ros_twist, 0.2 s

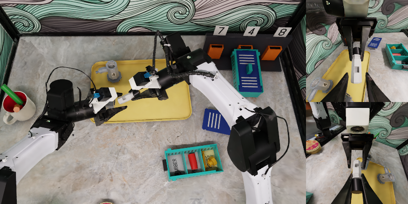R 363 55 194, -24 86 -46, 91 36 20, 20. L 351 97 173, 38 -88 -30, -92 -34 -18, 42. Camera 3 2 901, 43 -1 -90, 0 -100 0

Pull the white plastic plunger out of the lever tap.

right_twist: {linear: {x: 0.000, y: 0.000, z: 0.000}, angular: {x: 0.00, y: 0.00, z: 0.00}}
right_gripper: {position: 0.000}
left_twist: {linear: {x: -0.001, y: -0.001, z: -0.002}, angular: {x: 0.00, y: 0.00, z: 0.00}}
left_gripper: {position: 0.042}
